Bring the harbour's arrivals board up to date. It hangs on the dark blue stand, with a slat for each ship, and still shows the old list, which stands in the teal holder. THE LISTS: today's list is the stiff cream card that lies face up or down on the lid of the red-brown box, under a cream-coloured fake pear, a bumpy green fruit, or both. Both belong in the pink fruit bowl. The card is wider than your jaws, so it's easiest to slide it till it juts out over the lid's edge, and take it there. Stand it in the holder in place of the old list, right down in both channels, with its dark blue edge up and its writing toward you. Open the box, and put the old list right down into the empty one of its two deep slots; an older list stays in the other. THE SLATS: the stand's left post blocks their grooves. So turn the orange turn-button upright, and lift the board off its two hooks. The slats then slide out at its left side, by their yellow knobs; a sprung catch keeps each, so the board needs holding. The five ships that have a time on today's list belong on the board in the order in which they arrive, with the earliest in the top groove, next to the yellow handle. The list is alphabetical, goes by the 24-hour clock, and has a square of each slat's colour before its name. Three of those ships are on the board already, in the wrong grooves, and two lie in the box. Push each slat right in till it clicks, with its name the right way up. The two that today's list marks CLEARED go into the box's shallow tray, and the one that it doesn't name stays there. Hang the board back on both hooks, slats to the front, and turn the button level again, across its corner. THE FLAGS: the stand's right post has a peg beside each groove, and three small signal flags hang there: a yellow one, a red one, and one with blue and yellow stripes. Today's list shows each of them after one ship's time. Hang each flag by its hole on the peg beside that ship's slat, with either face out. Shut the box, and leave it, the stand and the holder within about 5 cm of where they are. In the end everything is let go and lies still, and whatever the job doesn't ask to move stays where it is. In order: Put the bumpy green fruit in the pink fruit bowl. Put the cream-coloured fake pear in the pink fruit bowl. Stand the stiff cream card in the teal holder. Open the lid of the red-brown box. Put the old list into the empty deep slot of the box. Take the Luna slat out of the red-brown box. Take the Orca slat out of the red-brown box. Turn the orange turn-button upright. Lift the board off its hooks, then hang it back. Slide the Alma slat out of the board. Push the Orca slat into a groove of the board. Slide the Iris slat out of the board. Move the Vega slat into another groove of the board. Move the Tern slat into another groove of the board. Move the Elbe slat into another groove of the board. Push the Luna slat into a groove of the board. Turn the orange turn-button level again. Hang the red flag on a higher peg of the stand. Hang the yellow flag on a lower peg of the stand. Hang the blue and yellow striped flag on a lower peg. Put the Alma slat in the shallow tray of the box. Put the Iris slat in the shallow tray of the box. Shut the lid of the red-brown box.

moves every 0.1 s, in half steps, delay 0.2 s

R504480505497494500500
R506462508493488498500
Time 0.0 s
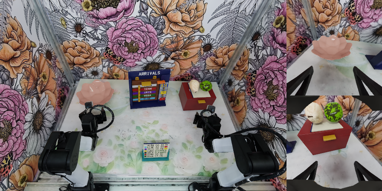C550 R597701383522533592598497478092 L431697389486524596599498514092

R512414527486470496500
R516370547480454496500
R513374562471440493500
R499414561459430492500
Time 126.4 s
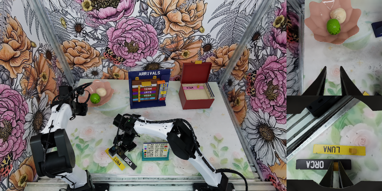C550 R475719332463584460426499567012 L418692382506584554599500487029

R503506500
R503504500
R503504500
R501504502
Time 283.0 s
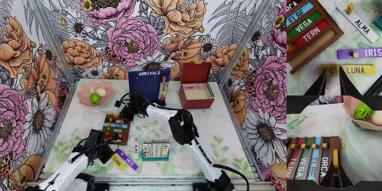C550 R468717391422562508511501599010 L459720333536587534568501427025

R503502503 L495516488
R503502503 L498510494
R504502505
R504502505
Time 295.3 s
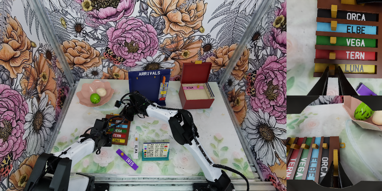C550 R468717391422562507510501599010 L451721350507589545600496491020

R502502506 L486462502506500498500
R502502506 L480446501
R504502507 L474434504
R504500507 L441420511505500503500
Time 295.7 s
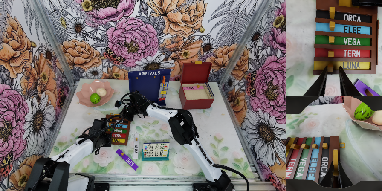C550 R468717391422562507510501600010 L452719349512588545599492490025

R502496506 L402414515505498509500
R502494506 L372410519516506510500
R502492506499504498491 L376406521526522509500
R504488505 L415414527547544502500
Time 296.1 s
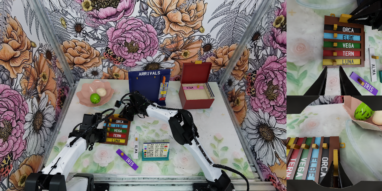C550 R468717391422562507510501600010 L445706352517586549599486490025

R501486504 L453418537562560499500
R500484503500502500491 L485428544573568496500
R503480503 L497426555581570494500
R503478503 L500430555580564495500
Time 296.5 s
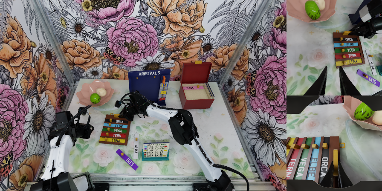C550 R468717391422562507510501600010 L433695356530573561595483473025

R501476502 L498432554578556496500
R500476500 L492438543567542501500
R501476502 L486444536556528505500
R501476504 L479460525540514510500
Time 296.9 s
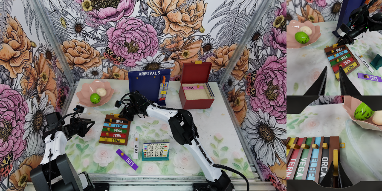C550 R468717391422562507510501600010 L435689363558546567580485441025

R503476503 L477474517526504512500
R501476502 L473486515514498514500
R501476502 L469494513509494513500
R501476502 L469498513506492513500
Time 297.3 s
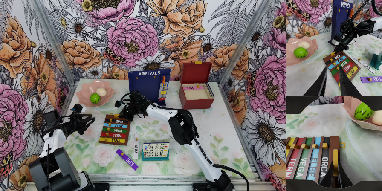C550 R468717391422562507510501600010 L437683366567532567572494430025

R501476504 L468502512505490512500
R501478502 L474504509502490512500
R500480500 L481504508501492510500
R497480500 L487504506499494508500
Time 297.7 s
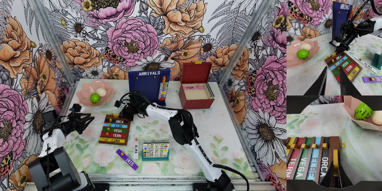C550 R468717391423563508510501599010 L435682366566531568572498431025

R497480500 L491504505500496506500
R497482500 L494504502
R497482500
R496482501
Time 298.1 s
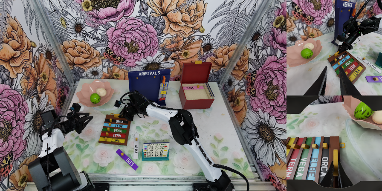C550 R468717391423564508511502599010 L433682367564533570574501432025

R494484502504498505491
R494486505505498506491
R492486506505498506491
R491486505505498506491
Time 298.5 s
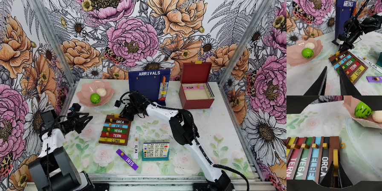C550 R469716390424565507512503599010 L433682368563533570574502433025

R492486506505498506491
R492486506505498506491
R492488506505498506491
R492488506505498506491
R494488505504498505491
R495490504504498505491
R494490502504498505491
R494490502
R494490502
R494490502
R494490502
R495490504
R494490502
R494490502
R494490502
R494480502
R496470501
R496458501
R496446498
R496432498
R499420498505498503491
R501408502511498504491
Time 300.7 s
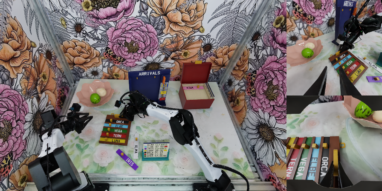C550 R469716390424565507511503599010 L433683368563533570574502433025

R502398506516498507491
R522370513539498509491
R538348517562496511491
R562330524586494511491
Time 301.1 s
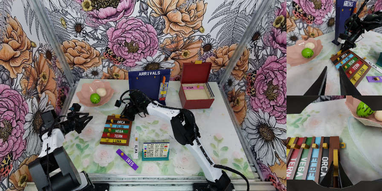C550 R471713388426567505510503599010 L433683368563533570574502433025

R568312537607492514491
R573314546618490515491
R575320549625490514491
R574336547628490515491
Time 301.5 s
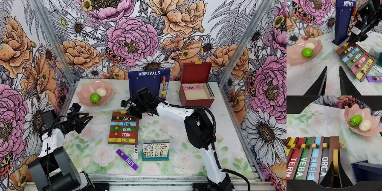C550 R483698386425563520505475597010 L433682368563533570574502433025

R574348544629490513491
R575358542631490512491
R579368543634492510491
R573372546631492512491
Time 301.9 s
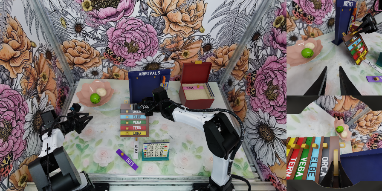C550 R495685388421548539500437578010 L433683368563533570574502433025

R564364545628490515491
R547372555611492513491
R533386564594496512491
R510406568572496510491
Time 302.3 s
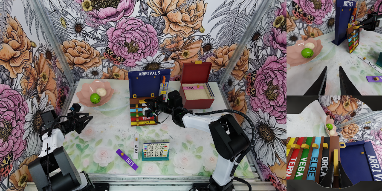C550 R509679393418525551497409541010 L433683368563533570574502433025

R496426572555496509491
R490430566542498509491
R490428556535500510491
R494432539531502508491
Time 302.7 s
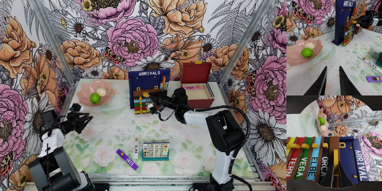C550 R514674403416509553498401514010 L433683368563533570574502433025

R498436528528504508491
R501444523525506508491
R500446521525506508491
R500446521525506508491
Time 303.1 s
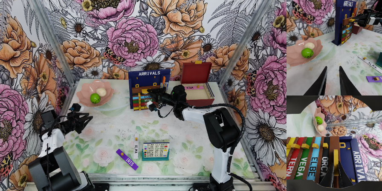C550 R512672407415507552498400510010 L433683367563533570574502433025

R500446521525506508491
R501450520522506507491
R503458513518506506491
R505472509511504504491
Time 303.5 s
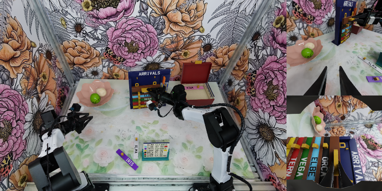C550 R512670408415504552499400506010 L433683367563533570574502433025

R505488506505504503491
R503496503
hold
hold
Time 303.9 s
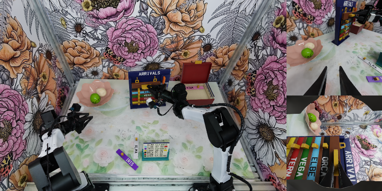C550 R512665409415498553502400499010 L433683367563533570574502433025

R500506500
R499506498
R499506498
R499506498
R499506498
R499506498
R499506498
R500504503
R500504506
R499502508
R499500511
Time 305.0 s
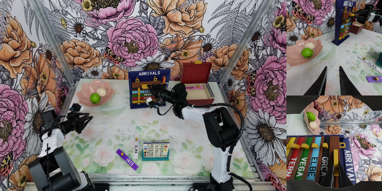C550 R512665409416497554502400499010 L433683367563533570574502433025

R499494514
R499490514502502499491
R500492516
R500494513
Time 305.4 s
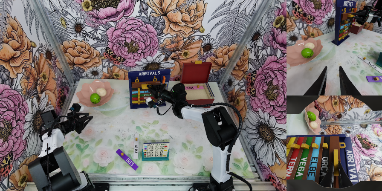C550 R512666411416498554502400499010 L433683367563533570574502433025

R500496516
R502498514
R502498512
R501496507
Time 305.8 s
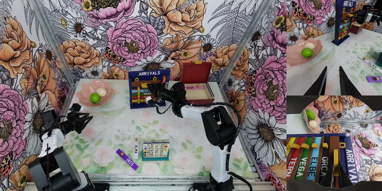C550 R512666412416498554502400499010 L433683367563533570574502433025

R501496504
R501494504
R501494504
hold
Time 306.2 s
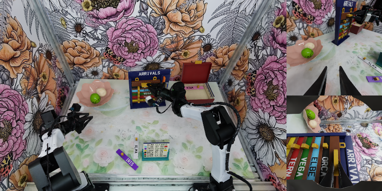C550 R512666413416498555502400500010 L433683367563533570574502433026

hold
hold
hold
hold
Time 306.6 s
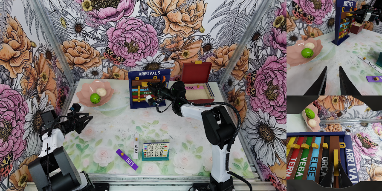C550 R512665414416498555502400499010 L433683367563533570574502433026

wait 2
R498500501
R500500503
R500500506
R501500507
R501500504
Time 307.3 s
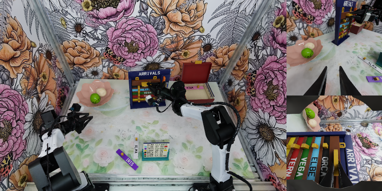C550 R512665414416498555501400499010 L433683367563533570574502433026

hold
hold
hold
hold
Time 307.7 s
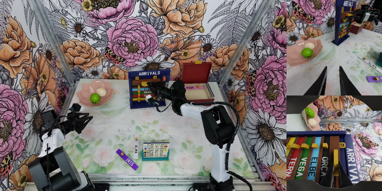C550 R512665415417498555501400499010 L433683367563533570574502433026

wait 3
R500500503
R501500504
R500498506
R499500508
R499500508
R499502508
R500502506
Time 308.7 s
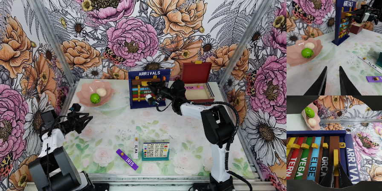C550 R512665416416498555501400499010 L433683367563533570574502433026

hold
hold
hold
R500504503
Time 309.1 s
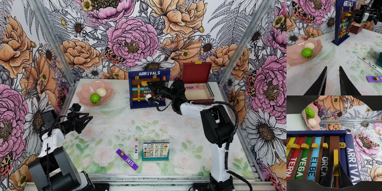C550 R512666416416498554501400499010 L433683367563533570574501433026

R500506503
R501508502
R501508502
R501506502
R503504500
R502504499501500502540
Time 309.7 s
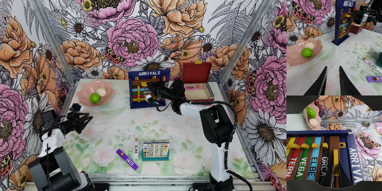C550 R511667416416499554501400500010 L433683367563533570574501433026

R503504500500500500540
R503510500497500500529
R502526499492500496500
R500536497488500495500
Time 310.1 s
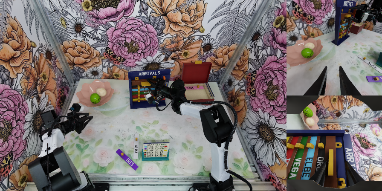C550 R511664417416495554503400496048 L433683367563533570574501433026

R500538497488500495500
R499538496488500495500
R509536489489500496500
R520530483490500498500
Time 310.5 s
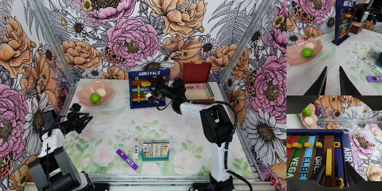C550 R512663417416495554503400495049 L433683367563533570574501433026

R533518477493500501500
R544494471497502505500
R544466471492508525483
R541458471482516541482
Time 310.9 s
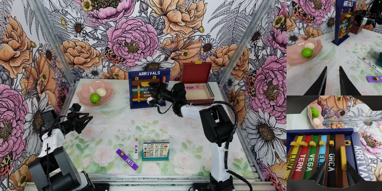C550 R515672415417501555500400502049 L433683367563533570574501433026

R537460479468524561490
R537452487461534578500
R539432493460540589500
R538418492461544596500
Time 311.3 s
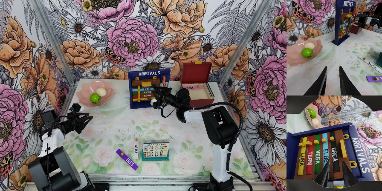C550 R521675411422497563516402515032 L433683367563533570574501433026

R543414492461546599500
R550418494461548599500
R556428495458548599500
R557438496456548600500
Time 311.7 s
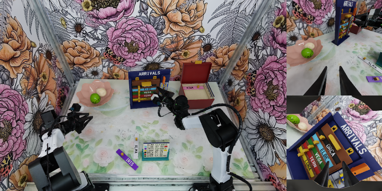C550 R524673409440488579555422530032 L433683367563533570574501433026

R559450495452548598500
R559462495451548597500
R551474501455544586500
R545480509460538573500
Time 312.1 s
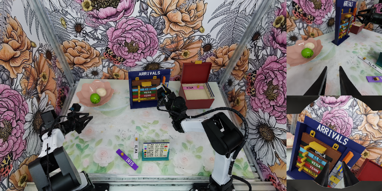C550 R529666408466488593587459527032 L433683367563533570574501433026

R532480522474528553500
R523476530486520536500
R512472521495512522500
R508474512500506513500
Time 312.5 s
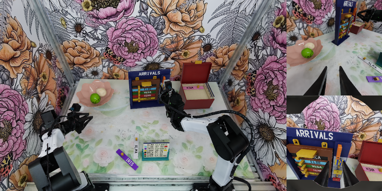C550 R534666409485499599598492515032 L433683367563533570574501433026

R505484506502504509500
R504486505502504506500
R504482505504504507500
R504482505502502506500
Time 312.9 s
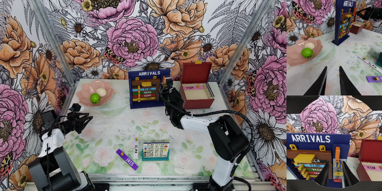C550 R534665411487501599599497513032 L433683367563533570574501433026

R503484503504502505500
R503484503
R501488502
R500490500
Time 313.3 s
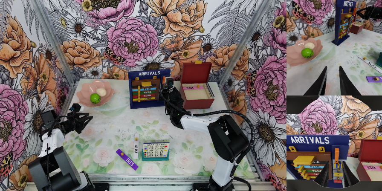C550 R534664411488500599599499512032 L433683367563533570574501433026

R500494500
R500496500
hold
hold
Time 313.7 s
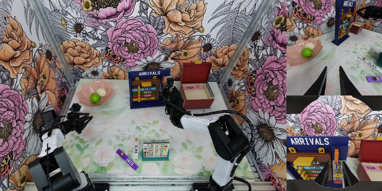C550 R534663411488500599599499512032 L433683367563533570574501433026

hold
hold
hold
hold
hold
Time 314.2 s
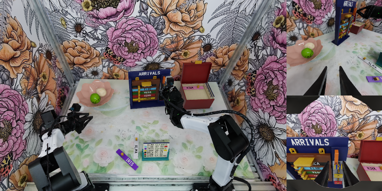C550 R534663411488499599599500512032 L433683367563533570574501433026

hold
R500502506
R499504514
R498504520497498500500
R497510524
R494514524494498500500
R491520521493496498500
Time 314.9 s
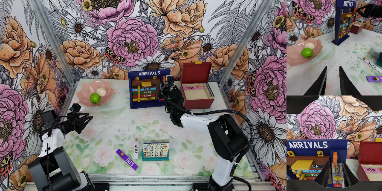C550 R535661413490497599599500510032 L433683367563533570574501433026

R487522519492496496500
R489520518492496496500
R489518518493496498500
R490518516493496498500
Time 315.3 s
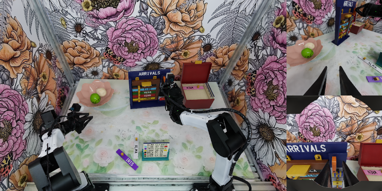C550 R535661416490497599600501510032 L433683367563533570574501433026

R492522512492496496500
R491522508492496496500
R491522505492496496500
R491522502493496498500
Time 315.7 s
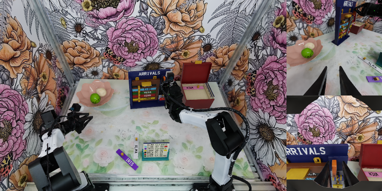C550 R535660418490497599600501510032 L433683367563533570574501433026

R491522502493496498495
R491522502493496498495
R491520502495496497492
R494514502496498498492
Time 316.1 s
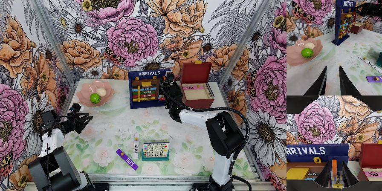C550 R535661419490498599599501510029 L433683367563533570574501433026

R497506500499498498492
R500498500500500500492
R500496500501500502492
R502496499501500502493
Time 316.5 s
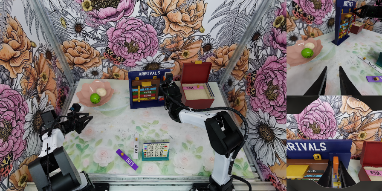C550 R534663419488501599599500512018 L433683367563533570574501433026

R500496500501500502494
R502496499503500500495
R502496499503500500495
R502496499503502500495
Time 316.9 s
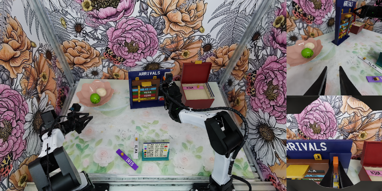C550 R534663419488501599599500512011 L433683367563533570574501433026

R497496497502500487506
R492496496505500475500
R486498496507500447500
R485500497511500423500
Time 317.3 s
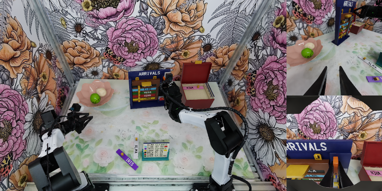C550 R534663419488501599599499512011 L433683367563533570574501433026

R485502497513502405500
R483504499514502396500
R485506497515502391500
R485508497515502391500
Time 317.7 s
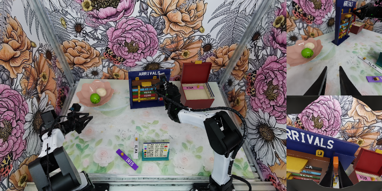C550 R533664419488501599595472512011 L433683367563533570574501433026

R486510499514502393500
R487512498514500396500
R490512498512500400500
R493512498512500403500
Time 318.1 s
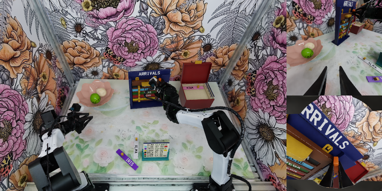C550 R532665419488501599570429509011 L433683367563533570574501433026

R493514498513500407500
R493514498511500412500
R493512498510500426500
R495510497509498443500
